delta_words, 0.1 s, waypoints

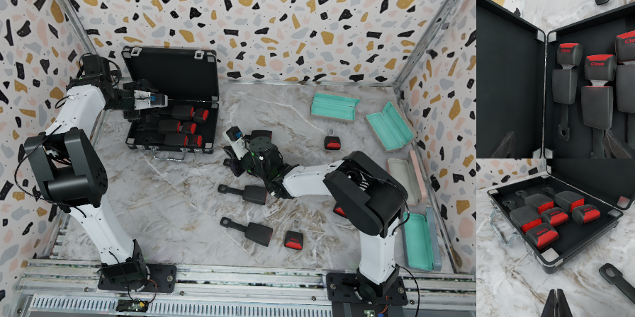R -32 741 467, -68 38 63, 68 0 73, 0. L -255 660 583, 54 68 49, -1 58 -81, 74. Camera 823, 0 86 51, 100 0 0

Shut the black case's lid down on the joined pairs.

R up 1 tipaway 0 L left 8 up 34 away 30 tipaway 13 ccw 13 tipleft 16 open 2
